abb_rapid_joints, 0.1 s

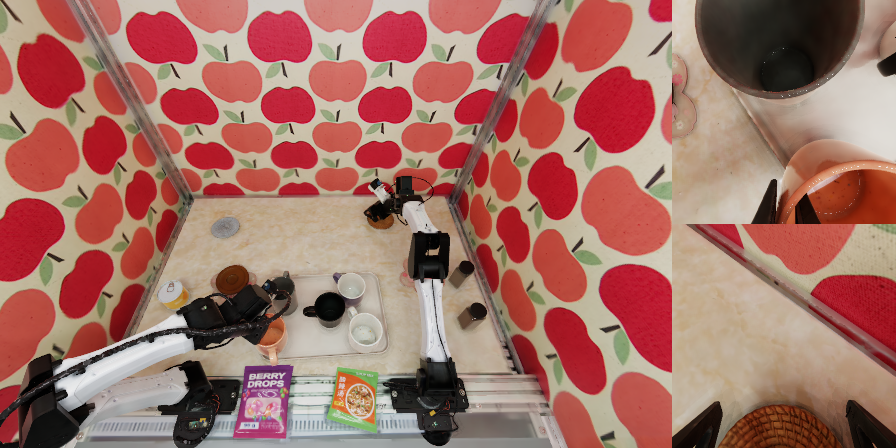R joints 0 156 139 -33 -32 -31, 652 -216 34, 54 52 -66, 69 -73 -2, 92. L joints -52 58 41 -51 -12 -18, 162 150 97, 38 -17 -91, -51 -86 -5, 13. Camera -126 -50 868, 64 -1 -77, -1 -100 1
T_ROB_R: MoveAbsJ [-0.2,156.3,139.1,-33.4,-31.7,-31.3], vmax, fine, tool0;
T_ROB_R: g_MoveTo 91.8;
T_ROB_L: MoveAbsJ [-52.0,57.5,40.6,-50.9,-11.7,-18.4], vmax, fine, tool0;
T_ROB_L: g_MoveTo 12.8;

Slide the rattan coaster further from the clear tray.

T_ROB_R: g_MoveTo 91.9;
T_ROB_L: MoveAbsJ [-52.4,55.9,43.0,-47.7,-12.3,-19.1], vmax, fine, tool0;
T_ROB_L: g_MoveTo 0.0;
